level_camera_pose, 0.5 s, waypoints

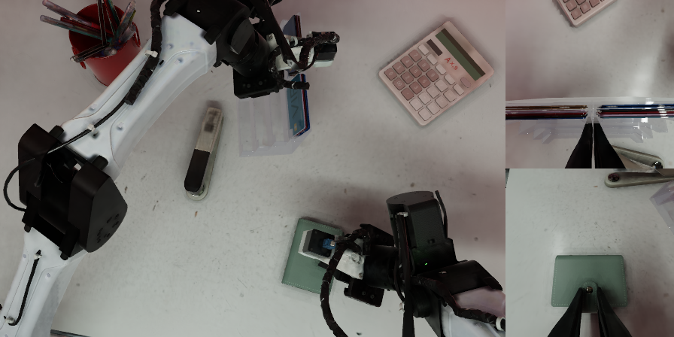R 103 786 51, -61 78 15, 28 4 96, 20. L 27 734 320, 40 92 3, 6 1 -100, 2. Camera 817, -1 97 24, 100 1 0
R526697263439578515528504596020 L507684330540592503506501400002

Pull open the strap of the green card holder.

R532695252438577514524502597000 L507682329540592502505500400000
